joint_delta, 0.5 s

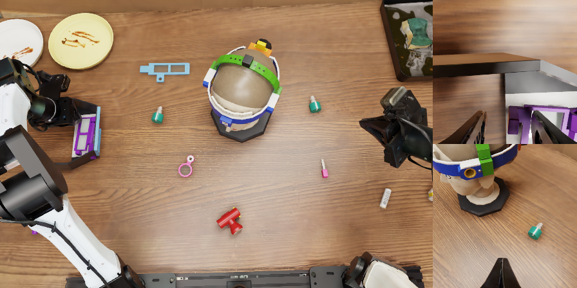R joints -27 72 60 -55 -52 -60, 296 -250 220, 57 58 -58, 71 -71 -1, 0. L joints 28 128 97 -53 14 26, 419 421 31, 21 -17 -96, -2 -99 17, 35. Camera 36 34 888, 33 1 -94, -3 -100 -3

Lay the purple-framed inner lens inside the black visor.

L503493485515519536492
